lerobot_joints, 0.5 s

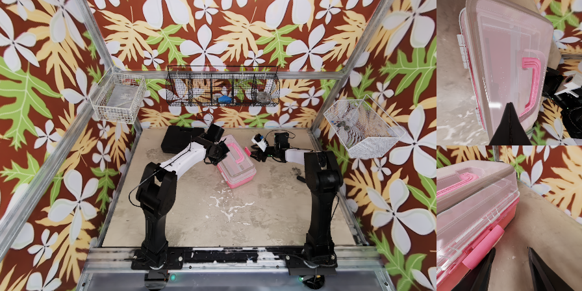R joints 6 127 80 2 -47 -36, 511 -127 66, 41 77 -48, 88 -47 -1, 50. L joints -30 113 91 -34 12 -62, 422 27 143, 36 -45 -82, 35 -75 56, 1. Camera -108 67 878, 63 -1 -78, -1 -100 0
{"right_j1.pos": 5.8, "right_j2.pos": 127.3, "right_j3.pos": 80.2, "right_j4.pos": 2.4, "right_j5.pos": -46.7, "right_j6.pos": -36.0, "right_grip.pos": 52, "left_j1.pos": -30.2, "left_j2.pos": 112.8, "left_j3.pos": 91.0, "left_j4.pos": -34.1, "left_j5.pos": 12.1, "left_j6.pos": -61.8, "left_grip.pos": 1}

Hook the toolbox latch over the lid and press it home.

{"right_j1.pos": 8.2, "right_j2.pos": 128.3, "right_j3.pos": 77.6, "right_j4.pos": 7.5, "right_j5.pos": -44.9, "right_j6.pos": -33.1, "right_grip.pos": 52, "left_j1.pos": -30.1, "left_j2.pos": 114.5, "left_j3.pos": 90.3, "left_j4.pos": -37.5, "left_j5.pos": 11.5, "left_j6.pos": -61.4, "left_grip.pos": 2}
